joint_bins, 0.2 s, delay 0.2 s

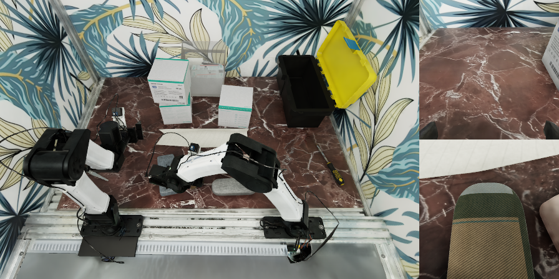R joints 74 124 80 -47 43 88, 210 34 18, 64 -19 -75, -24 -97 4, 58. L joints 0 91 18 53 -3 0, 381 312 84, 93 5 -35, 5 -100 -2, 95. Camera -200 -34 832, 56 2 -83, 1 -100 -1

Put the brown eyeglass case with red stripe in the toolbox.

103 95 125 124 113 93 139 128 128 128 128 128 128 255
